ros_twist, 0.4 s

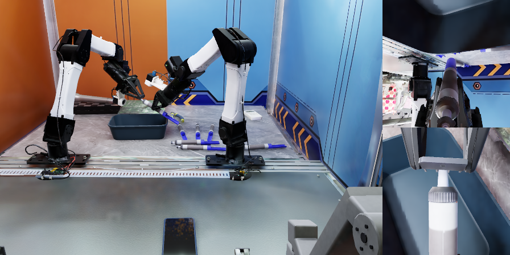R 270 -3 131, 30 67 -68, 92 -39 3, 18. L 298 66 171, -34 -72 -60, 91 -42 -1, 24. Camera -976 -165 491, 94 1 -34, 1 -100 0

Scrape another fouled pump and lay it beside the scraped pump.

right_twist: {linear: {x: -0.003, y: -0.004, z: -0.005}, angular: {x: -0.02, y: 0.02, z: 0.00}}
right_gripper: {position: 0.000}
left_twist: {linear: {x: 0.020, y: 0.041, z: 0.030}, angular: {x: 0.08, y: -0.03, z: 0.01}}
left_gripper: {position: 0.000}
